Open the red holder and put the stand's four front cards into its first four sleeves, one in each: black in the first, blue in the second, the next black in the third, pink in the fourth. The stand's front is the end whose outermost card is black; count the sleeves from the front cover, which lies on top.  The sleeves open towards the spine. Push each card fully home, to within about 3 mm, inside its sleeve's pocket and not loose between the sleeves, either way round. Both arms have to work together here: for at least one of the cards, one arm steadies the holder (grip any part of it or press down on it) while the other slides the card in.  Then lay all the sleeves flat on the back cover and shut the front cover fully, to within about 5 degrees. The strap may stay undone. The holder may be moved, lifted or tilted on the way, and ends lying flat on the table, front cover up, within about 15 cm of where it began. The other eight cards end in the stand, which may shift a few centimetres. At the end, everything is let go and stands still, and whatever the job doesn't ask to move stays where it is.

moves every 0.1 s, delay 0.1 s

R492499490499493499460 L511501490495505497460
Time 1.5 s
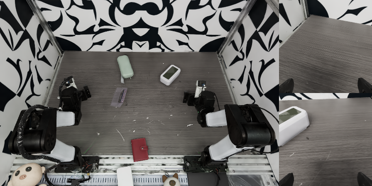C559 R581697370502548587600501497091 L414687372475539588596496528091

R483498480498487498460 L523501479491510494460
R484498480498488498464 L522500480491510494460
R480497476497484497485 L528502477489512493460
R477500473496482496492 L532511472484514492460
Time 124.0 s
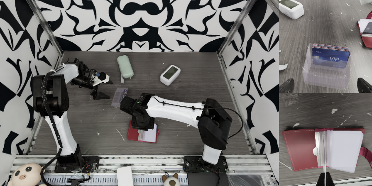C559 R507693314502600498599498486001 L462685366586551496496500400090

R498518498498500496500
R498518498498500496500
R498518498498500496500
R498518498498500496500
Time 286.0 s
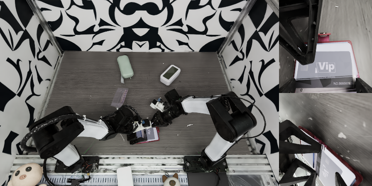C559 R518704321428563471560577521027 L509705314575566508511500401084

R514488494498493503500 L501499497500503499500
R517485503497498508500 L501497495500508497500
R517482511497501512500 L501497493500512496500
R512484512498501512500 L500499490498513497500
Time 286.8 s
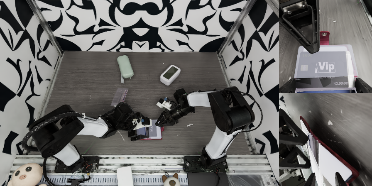C559 R527702321422553468552584513028 L512700317582556506501508400085

R500477508503512513500 L491511486493508500500
R495481510498509513500 L489512488493507498500
R492485510492506514500 L486514490493506496500
R493488508491505512500 L485515489492506497500
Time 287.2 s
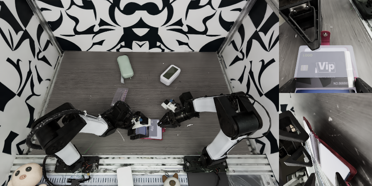C559 R528700321414545476545589504028 L512698318587549501496509401085

R493490505494503508500 L484517486491505497500
R492489505499502503500 L485515487491504496500
R492491505501501500500 L485515486491503495500
R494491504 L487514485491503498500
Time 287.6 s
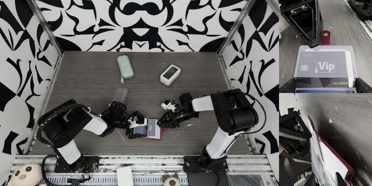C559 R527700321412540475543590495028 L510700318590543499494509401085

R496491503503500500500 L489512485491503500500
R497491504504500501500 L491511485491503502500
R498491504505500501500 L491511485491503502500
R498491504505500501500 L491512485491503503500
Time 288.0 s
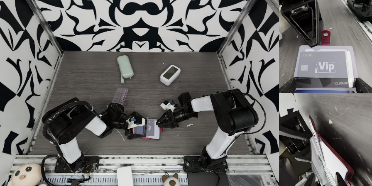C559 R527700321412541475543590493028 L510700318591541499495509400085

R498491504505500501500 L491511485491504503500
R498493504504500501500 L492512486491503503500
R498494503503499501500 L493513487492503504500
R498496502 L494513490493501505500
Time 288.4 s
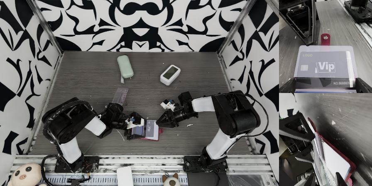C559 R526699321412542476544590496028 L508701316592540495492505400085

R498497502 L496509494495500504500
R499497502 L497506497497500503500
R499497503 L498504498
R499497502 L499502499
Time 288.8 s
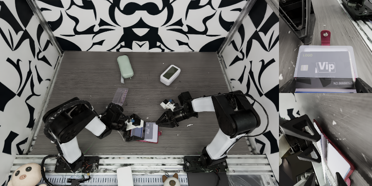C559 R526699321412542476544590496028 L507703314591542493492501400085

R499498501
hold
L501498501
L501498502
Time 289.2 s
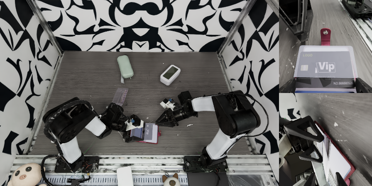C559 R526699322412542476544590497028 L507703314590543492492499400085

L501498502
L501498502
L501498502
L501498501
L501498502
L501498502
L501498502
L501498501
R497502496500506500500 L501498501
R495504494500510499500 L501498501
R496504493500510498500 L501498501
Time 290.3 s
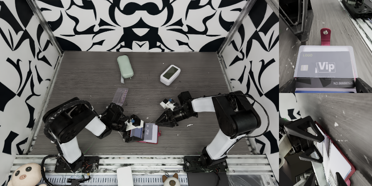C559 R526699321412542477543590496028 L507703314590543492492499400085

R494504503500508498500 L501498502
R493506510501506498500 L501498501
R495509507501505498500
R496511503500504497500
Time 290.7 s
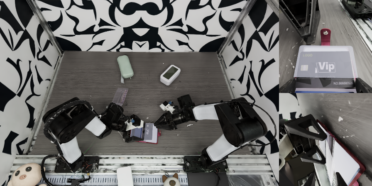C559 R523698319410540481542591494028 L507703314590543492492500400085

R496512502500503497500
R496512503500503496500
R497513502500503496500
R498512501499503497500
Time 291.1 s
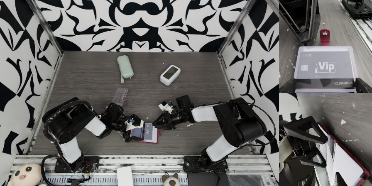C559 R521698319410541482542590495028 L507703314590543492492500400085

R500512500499503497500
R501511500498502497500
R502511500499502497500
R502511501499502497500
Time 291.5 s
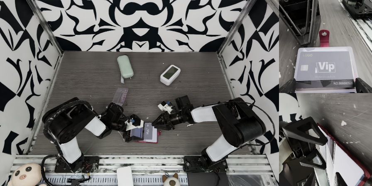C559 R521699319410541483542590494028 L507703314590543493492500400085

R502510501499502497500
R502509500499502497500
R502506500
R501504500
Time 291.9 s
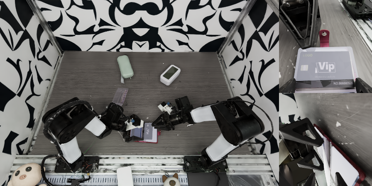C559 R521701319411542484544590493028 L507703314590543493492500400085

R501502501
hold
hold
hold
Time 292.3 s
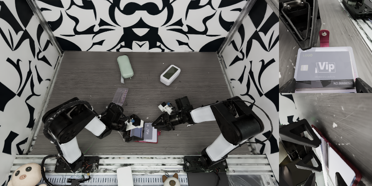C559 R521701319411543484545589493028 L507703314590543493492500400085

hold
R499500498500497501495 L500500501500500500514
R498500497500495503495 L500500500500500500507
R498499499500495502495 L499494500500500500505
R497496503501497503495 L497488499
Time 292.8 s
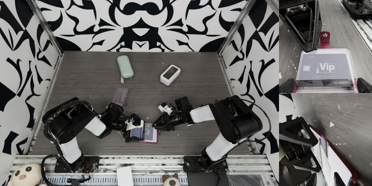C559 R521703319412544483545589493024 L507702314590542493492501400090

R499497502499499500495 L491481504
R502502499496501497495 L486480508
R503503498495502491495 L480486513496500504500
R504503498495502486495 L477492512495502505500
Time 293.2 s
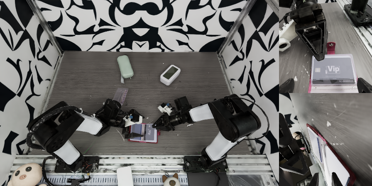C559 R522704318413545481547588491017 L506694319592540497494506400090

R503501499496503483495 L475497509493503506500
R503497500497503482495 L475498507493504505500
R503495501498503482495 L472498510493504505500
R502493502499503481495 L470498514493504504500
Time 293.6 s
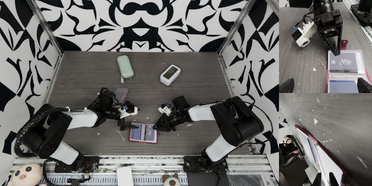C559 R522705317420557480560579487009 L500689327591542499496506400090

R502492503500503481495 L468498516493504504500
R504496502499503484495 L478503504492505503500
R507500502499504483500 L478507501490506503500
R510503502498505479500 L475508503489505503500
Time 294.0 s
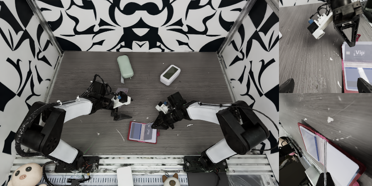C559 R519700318426564480567574490002 L491685338589545501497509400090

R510501502499506476500 L471503512490504503500
R511503502500506480500 L478502505492503501500
R512502503500506480508 L480502501491505501500
R511501503500505479500 L478503503490504501500
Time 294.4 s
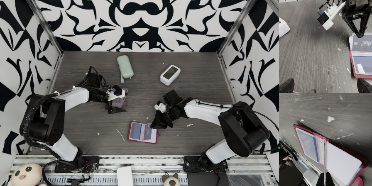C559 R518699318435573480576564489002 L484684346588548501496509400090

R511500503501505476500 L473500513490503501500
R511501503501505480500 L479501506490502500500
R511501503501504480500 L480502502490503499500
R510500503501504479500 L479503503489503499500
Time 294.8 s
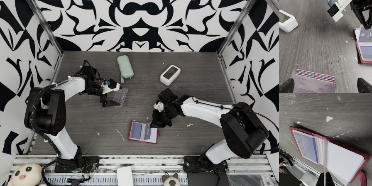C559 R518698318446582481584553488002 L476682355586551501496510401090

R509499504502503478500 L475502512489503500500
R508498503502503476500 L471506517489501499500
R508498504502503475500 L472512514489502499500
R508498504502503477500 L478516505488502499500
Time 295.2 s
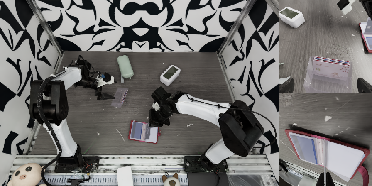C559 R516696318462591482592536488002 L467682367586552501495510401090

R508497504502503475500 L487514494488502499500
R508496504502502473500 L495509486488502499500
R506495504503502470500 L500505484489502499500
R507494503503502469500 L501505487490501499500
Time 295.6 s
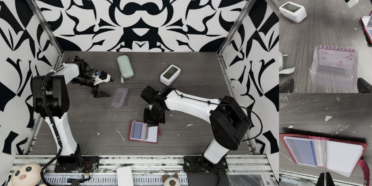C559 R513695318482597481598516490002 L463684368585552499494508401090

R503494505504502472500 L501506488490501499500
R500495506504501477500 L501507488489500499500
R499496507504501481500 L501506489490500499500
R499497507504501489500 L500504491493500499500
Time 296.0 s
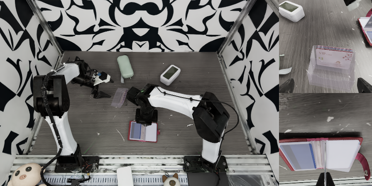C559 R510694319503598483600495492002 L464685367586552496493503400090

R499498507503501495500 L500501494495500499500
R498499506503501499500 L500500497
R496499507503501501500
R496501506503501501500
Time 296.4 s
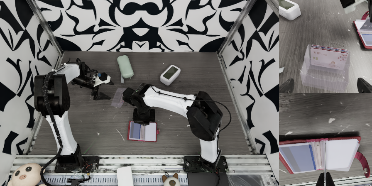C559 R509695319506598483599492492002 L464686365586551493493498400090

R497503506503501500500 L500498502
R498505506 L500498502
R500507505
R500507504
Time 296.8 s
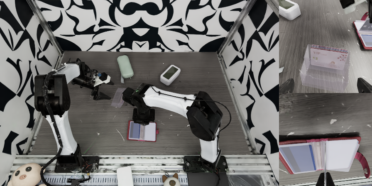C559 R509695320505599484599493492002 L464685365586551493493499400090

R500506504
R500505503
R500504502
R500504502
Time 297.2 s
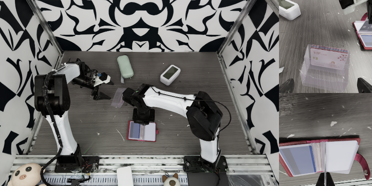C559 R509696320505599485599493492002 L464685365586551493493499400090

R500504502
R500503502
R500503501
R501502501
hold
